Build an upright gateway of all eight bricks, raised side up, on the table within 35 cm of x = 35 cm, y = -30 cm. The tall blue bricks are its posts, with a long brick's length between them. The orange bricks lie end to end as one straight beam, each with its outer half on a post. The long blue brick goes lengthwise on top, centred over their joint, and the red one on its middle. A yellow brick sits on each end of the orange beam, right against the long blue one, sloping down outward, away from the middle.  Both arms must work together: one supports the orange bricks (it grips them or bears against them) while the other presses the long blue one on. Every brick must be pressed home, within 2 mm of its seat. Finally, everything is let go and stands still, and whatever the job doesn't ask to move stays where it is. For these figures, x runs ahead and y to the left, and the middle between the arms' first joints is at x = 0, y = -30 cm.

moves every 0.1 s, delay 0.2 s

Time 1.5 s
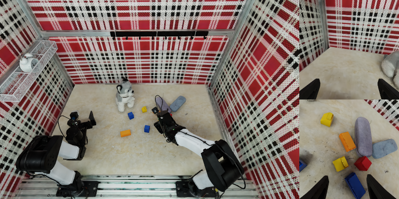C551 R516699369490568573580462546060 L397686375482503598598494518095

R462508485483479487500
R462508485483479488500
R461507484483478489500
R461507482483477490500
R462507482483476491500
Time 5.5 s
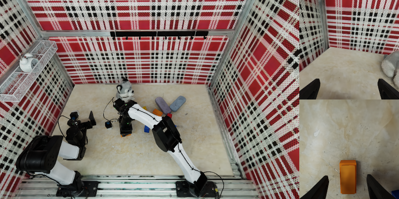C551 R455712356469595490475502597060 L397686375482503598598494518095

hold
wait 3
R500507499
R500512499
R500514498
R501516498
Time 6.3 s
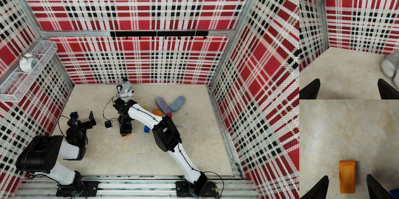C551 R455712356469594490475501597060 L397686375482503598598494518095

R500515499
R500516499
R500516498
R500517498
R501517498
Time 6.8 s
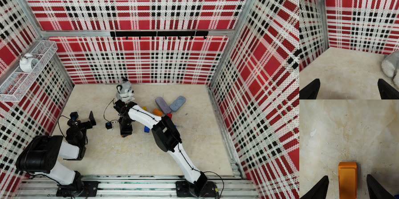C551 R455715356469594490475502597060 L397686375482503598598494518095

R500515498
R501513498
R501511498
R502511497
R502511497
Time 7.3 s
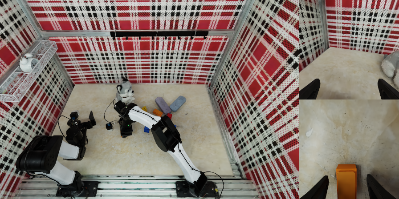C551 R455717356468594491475501597060 L397686375482503598598494518095

R502511497
R502509497
R501506498
R500503499
hold
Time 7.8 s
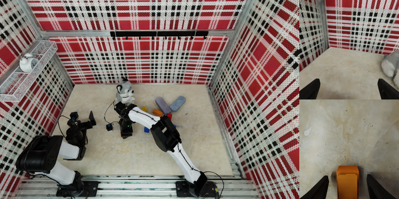C551 R455719355469595490475502597060 L397686375482503598598494518095

hold
hold
hold
R500499501500500500460
R500499501500500500460
R500499501500500500460
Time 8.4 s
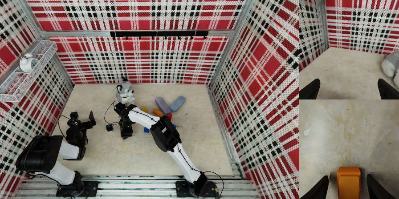C551 R455720355469595490475502597050 L397686375482503598598494518095

R500499501500500500471
R500499501500500500472
R500499501500500500472
hold
R500488501501500501490
R500477501502500503490
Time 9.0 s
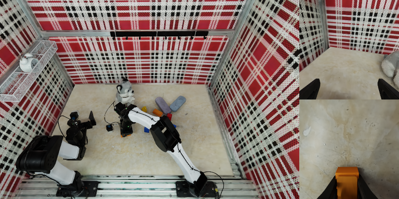C551 R455720355469595490475502597028 L397686375482503598598494518095

R503456502504502505490
R506435502505503507490
R523423504505510507490
R521432505505509507490
R535440505503514504490
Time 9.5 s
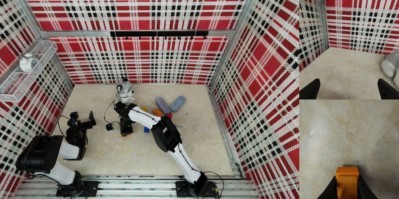C551 R456715354468594491475501597028 L397686375482503598598494518095

R544463504500516501490
R552479501498518498490
R552481501498519498490
R534480502501514500490
R532481503501513501490
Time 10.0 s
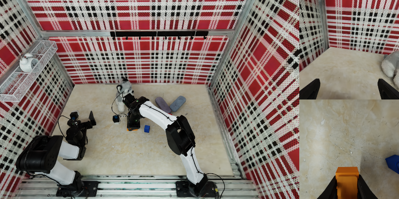C551 R470700355466594497492501600028 L397686375482503598598494518095

R537485503501515501490
R544489501500517500490
R538498504502515500490
R526504507504511502490
R515510507504507502490
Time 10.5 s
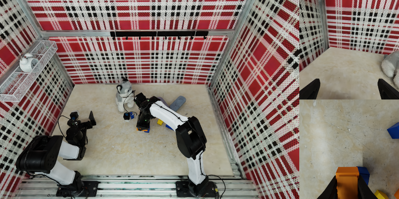C551 R485699355469595499511505599028 L397686375482503598598494518095

R509510506504505503490
R506505509505503503490
R504502510505502503490
R504499511505502503490
R504501510504501502490
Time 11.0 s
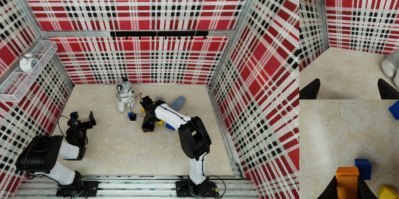C551 R491705356470595501518505598028 L397686375482503598598494518095

R505503507503501502490
R505505506
R505507506
R505506505
R504505503
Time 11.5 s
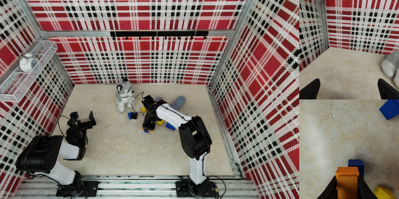C551 R491706359468595504520502598029 L397686375482503598598494518095

R503503501
R502502500
R502502500
R502501499
hold
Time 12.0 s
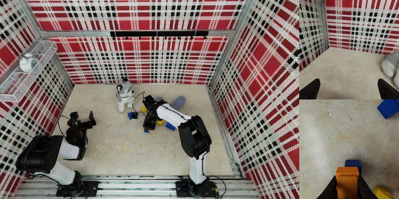C551 R492708360468595505520502598029 L397686375482503598598494518095

R500498500
R499497500
R499496500
R499496500
R500497500
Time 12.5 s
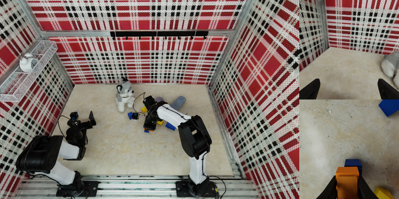C551 R492709360468595505520502598030 L397686375482503598598494518095

R500497500
R500497500
R500497500
R500497500
R500497500
R500497500
R500497500
R500498500
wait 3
R502501503
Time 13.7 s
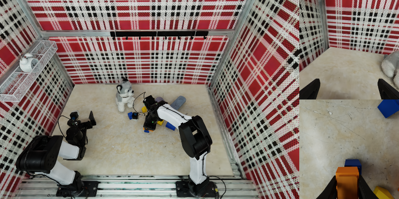C551 R492708360468594505520501598030 L397686375482503598598494518095

R503501505
R504502508
R502503506
R499504505
R497506503
R497508503
R498508504
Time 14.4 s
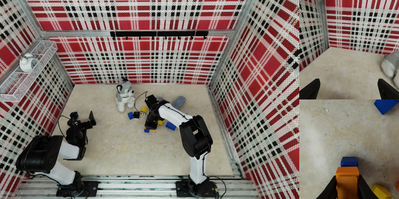C551 R494708362468594506520501598030 L397686375482503598598494518095

R498508504
R498508503
R497508502
R498508502
R498508502
R499507502
R499504501
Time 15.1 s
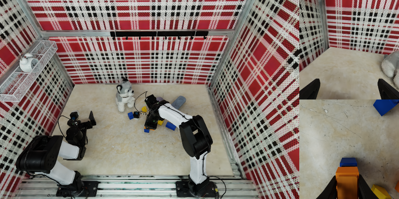C551 R494708362467594506520501598030 L397686375482503598598494518095

hold
hold
hold
R501501501499498499490
R501501500499496499490
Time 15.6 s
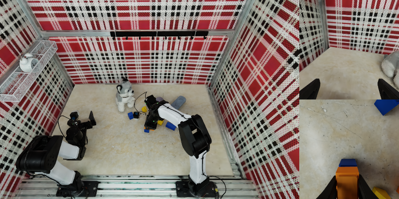C551 R494709363467594505520501598030 L397686375482503598598494518095

R501501500499501499490
R501501498499507499490
R501501499499503499490
R502501500500497499490
R503501500500500499490
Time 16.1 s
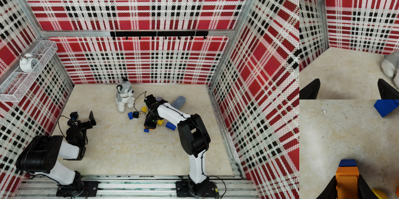C551 R493709363467594505519502598030 L397686375482503598598494518095

R502501500500506499490
R501501499500503499490
R501502500500498499490
R503502500500499499490
R502501500500501499490
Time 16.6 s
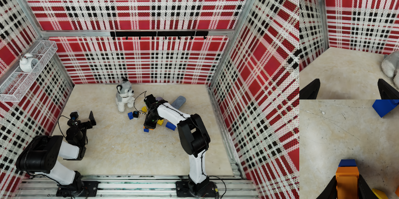C551 R493709364467594505520502598030 L397686375482503598598494518095

R505507496498502497490
R507511492497502496490
R510515491496502495490
R511517489495502494490
R512519488495502494490
R514521487494502493490
R515523486493502492490
R516525485493502491490
R517525485493502491490
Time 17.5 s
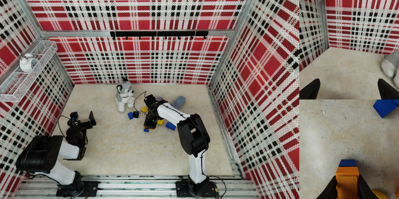C551 R493710364467594505519501598030 L397686375482503598598494518095

R517524484493502491490
R517524484493502491490
R516524484492502491490
R517524484492502491490
R516524484492502491490
R517524484492502491490
R516524484493502491490
R517524484493502491490
R517524484492502491490
R508511492496502496490
R500498500501501500490
R501488500
R502477499
R507469497498509498490
R512464496496516497490
R518471492494523495490
R521475490494526494490
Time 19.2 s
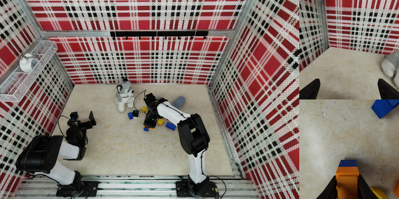C551 R493707364468595504522503598030 L397686375482503598598494518095

R523480490495528494490
R523484491496529494490
R523487491497530495490
R524490489497530494490
R525492489497531494490
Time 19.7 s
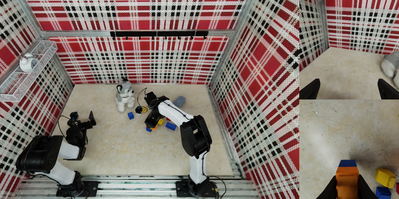C551 R497703361475597504548509587030 L397686375482503598598494518095

R525492491497531494490
R525493491498531494490
R525493491499531494490
R525493490499531494490
R524492491500531494490
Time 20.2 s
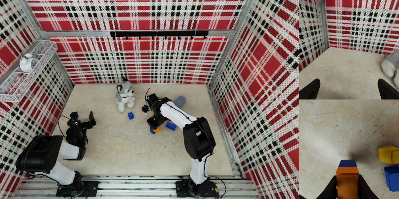C551 R504704358483599504575510566030 L397686375482503598598494518095

R525492491501531494490
R525492491501531494490
R526493490501531494490
R526493491502532494490
R526493491503532494490
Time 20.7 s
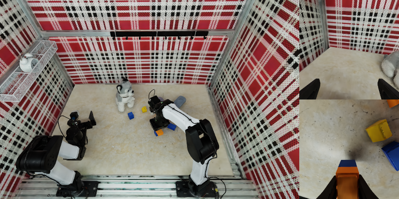C551 R510704356491599506593506537030 L397686375482503598598494518095

R526493491503531494490
R526493491504531494490
R527493491504531494490
R527494491505531493490
R527493491505531493490
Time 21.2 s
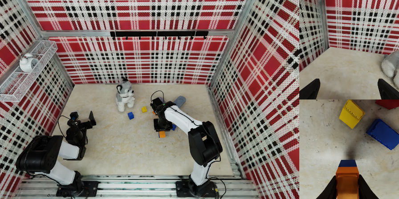C551 R516705353499600507600501503030 L397686375482503598598494518095

R527494491506531493490
R527494491506532493490
R528494491507532493490
R528493491508531493490
R528493491508531493490
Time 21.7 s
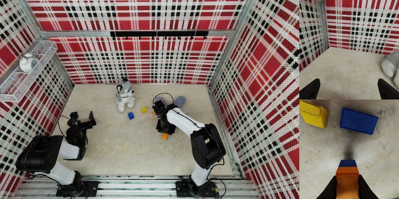C551 R522706350507599508595496469030 L397686375482503598598494518095

R528493491509531493490
R528494492509531493490
R529495491510531492490
R529495492510531492490
R528494492511530492490
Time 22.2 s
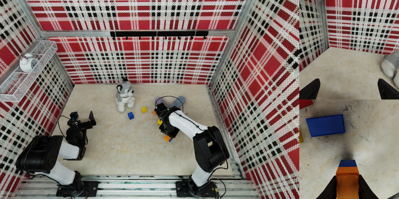C551 R528707347515599509579494439030 L397686375482503598598494518095

R528496493512529493490
R527497493512527493490
R522496495510521494490
R518498498509515495490
R515499499508511495490
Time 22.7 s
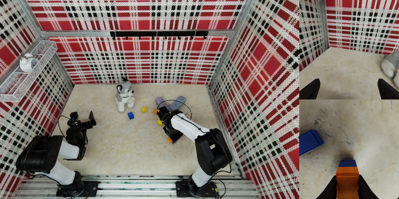C551 R535708344523597509555495417030 L397686375482503598598494518095

R515501498507509495490
R513498499506507495490
R512499500506505495490
R512502499505504495490
R512504498504503495490
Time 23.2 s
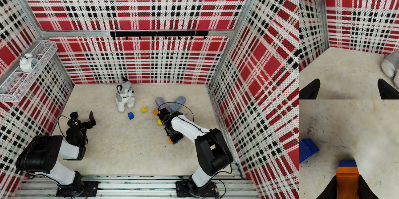C551 R536710344525596511546498411029 L397686375482503598598494518095

R512503497503503495490
R511503497502502495490
R511503497502502495490
R511503497502502495490
R511503497502502495490
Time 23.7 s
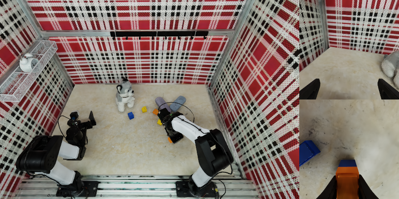C551 R536710345525596512544500410030 L397686375482503598598494518095

R511503496502502495490
R511503496502502495490
R511503496502502495490
R506501498502502495490
R501499500501502495490
R502499500501502495540
R503498500501502496540
R504498499502502497536
R504496499503501497500
R504496499503501497500
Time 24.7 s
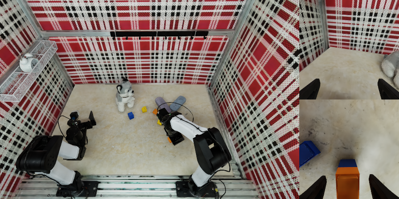C551 R536711345527596511543499410068 L397686375482503598598494518095

R504496499502501497500
R505496499502501497500
R506496499502501497500
R505496499
R504497498
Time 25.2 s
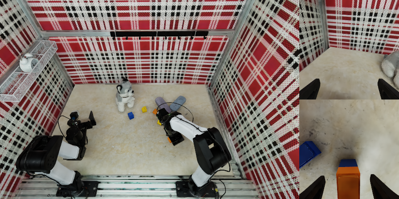C551 R536711345528595512542499409071 L397686375482503598598494518095

R502488497
R502480497
R499462501499499500517
R496446508500498500517
R489453520500494501509
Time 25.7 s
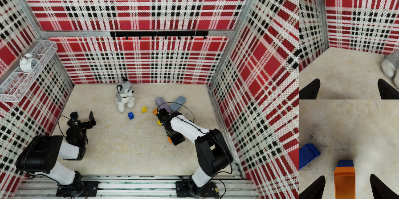C551 R537707344530595513542499409075 L397686375482503598598494518095

R486469526498490500500
R486487527495487498500
R484505531494486497500
R482514535495485498500
R481517538496485499500
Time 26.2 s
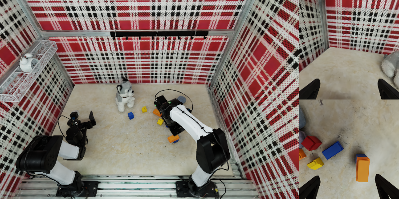C551 R532692355527594518548503412087 L397686375482503598598494518095

R478518543498485500500
R477518545500485501500
R476519545500485502500
R477520546501485502500
R476520547501485502500
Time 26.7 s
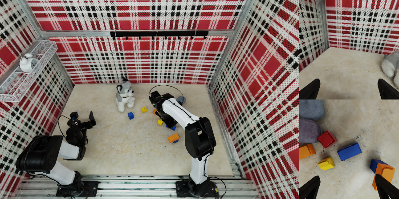C551 R525698367527594519562498422087 L397686375482503598598494518095

R476521546500485502500
R477520544500486502500
R480519540500487502500
R482518533500488502500
R485516528499490502500
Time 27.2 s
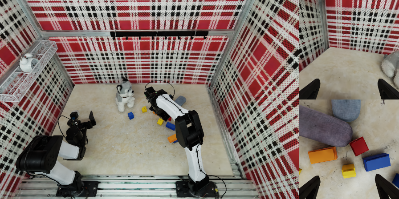C551 R517704382524594524574498433087 L397686375482503598598494518095

R487515524499491502500
R490513518499494503500
R492513515499495503500
R492513515499496503500
R492513516499496503500
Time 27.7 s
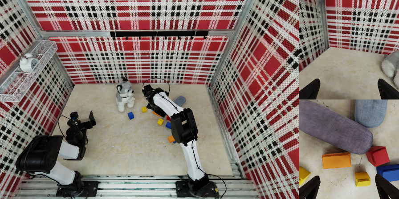C551 R514706390523594526580497440087 L397686375482503598598494518095

R492514515499495502500
R493514514498495502500
R492514515498496502500
R493513513499496503500
R495512509498497503500
